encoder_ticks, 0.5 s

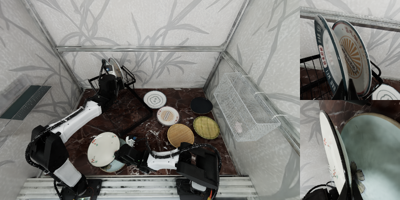R joints 72 101 46 20 3 87, 151 132 72, 30 76 -57, -13 -56 -82, 6. L joints -25 101 85 5 -29 -12, 523 144 324, 98 7 -17, 8 -99 10, 5. Camera -49 -60 795, 64 0 -77, 0 -100 0
2865,3201,2576,2278,2082,3036,6,1763,3199,3016,2104,1722,1917,5

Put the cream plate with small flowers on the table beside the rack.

2905,3384,2871,2191,2158,3097,0,1755,3167,2987,2107,1719,1913,24
